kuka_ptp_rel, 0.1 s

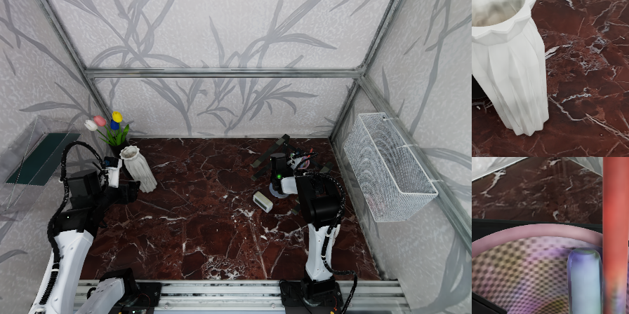R joints 11 119 63 20 49 28, 496 -334 74, 67 -63 -40, -69 -73 0, 84. L joints 11 51 49 -33 12 9, 298 322 238, 81 -6 -58, -8 -100 0, 75. Camera -119 -54 885, 64 0 -77, 0 -100 0

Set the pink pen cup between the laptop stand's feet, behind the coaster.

R: PTP_REL {A1 -0.03, A2 -0.05, A3 0.01, A4 0.02, A5 -0.01, A6 -0.04}
R: GRIP(94.0)
L: GRIP(75.1)
